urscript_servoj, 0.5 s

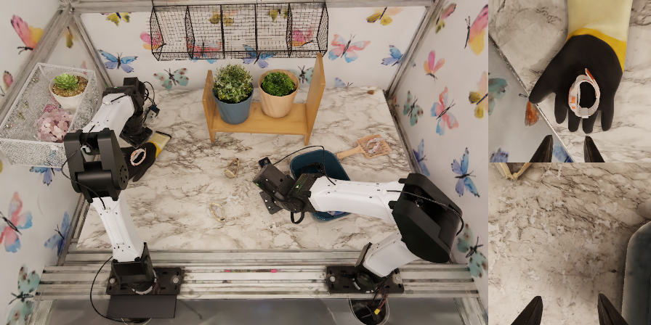R joints 56 86 48 -28 22 22, 232 -71 85, 51 12 -85, 43 -89 14, 45. L joints 4 115 97 -64 -18 33, 410 387 122, 12 34 -93, -45 -82 -35, 25. Camera -178 9 883, 55 2 -83, 0 -100 -2
servoj([0.9766, 1.4991, 0.8384, -0.4815, 0.3764, 0.3909]) # right
rq_move(126) # right
servoj([0.0728, 2.0115, 1.6993, -1.1084, -0.3205, 0.5770]) # left
rq_move(182) # left

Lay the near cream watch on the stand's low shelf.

servoj([1.2024, 1.5787, 0.8027, -0.2586, 0.5374, 0.5906]) # right
rq_move(105) # right
rq_move(181) # left
